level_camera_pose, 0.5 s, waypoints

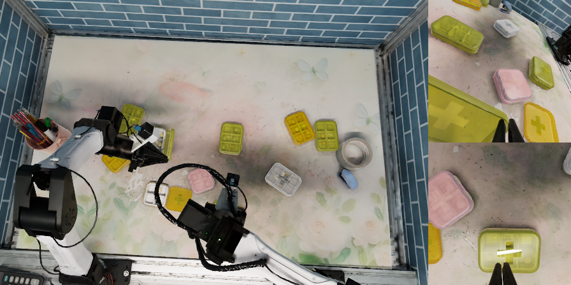R 30 848 15, 8 94 33, 97 -1 -22, 2. L -146 874 157, 92 33 -20, -2 -47 -88, 4. Camera 948, 0 97 23, 100 0 0
R507712254508594533597499478002 L463718289592533480498453412004

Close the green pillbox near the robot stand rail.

R507712254509594532597498478002 L463718289596522482495452412001
